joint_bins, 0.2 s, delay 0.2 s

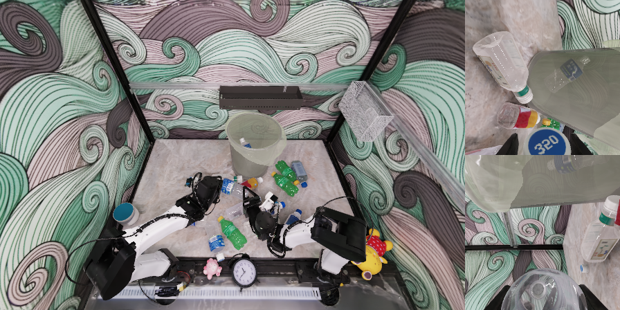R joints 65 99 28 68 45 91, 271 1 167, 94 34 -2, -1 -2 -100, 59. L joints -37 70 38 0 -19 -97, 322 120 169, 83 -24 -50, 46 -23 86, 46. Camera -129 54 890, 65 0 -76, 0 -100 0

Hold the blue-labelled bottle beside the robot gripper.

126 127 127 129 124 128 50 141 120 110 156 162 146 163
